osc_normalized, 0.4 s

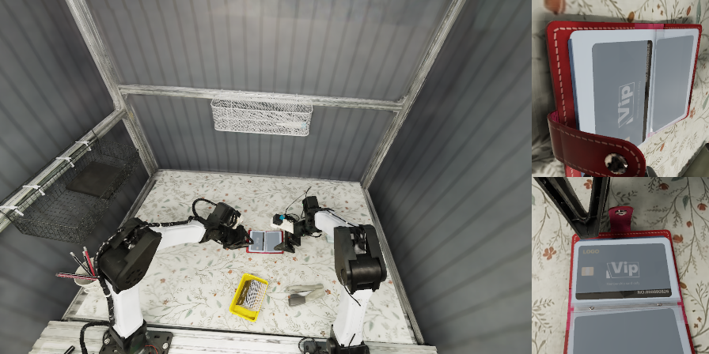R 363 -119 59, 1 76 -65, 100 -2 0, 95. L 336 -1 41, 12 -69 -72, 2 -72 70, 27. Camera -78 -69 843, 70 1 -71, 5 -100 3

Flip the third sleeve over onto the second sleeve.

[0.000, 0.000, 0.000, 0.000, 0.000, 0.000, -1.00, 0.001, -0.010, 0.012, 0.000, 0.004, -0.001, 0.29]
